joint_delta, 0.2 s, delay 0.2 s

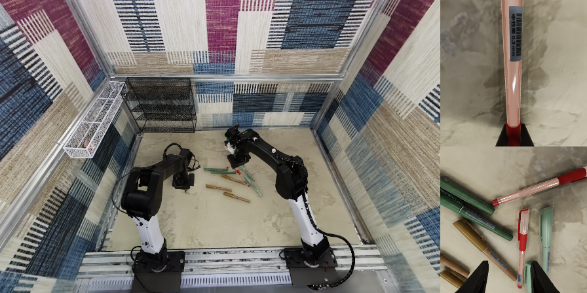R joints 33 135 125 -72 -1 5, 413 -34 76, 10 8 -99, 48 -88 -3, 41. L joints -13 107 67 -48 0 -14, 322 228 17, 1 -1 -100, 1 -100 1, 9. Camera -119 58 888, 63 -1 -78, -3 -100 -1

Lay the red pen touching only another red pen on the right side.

R494508465466505490501 L500495501491499505491
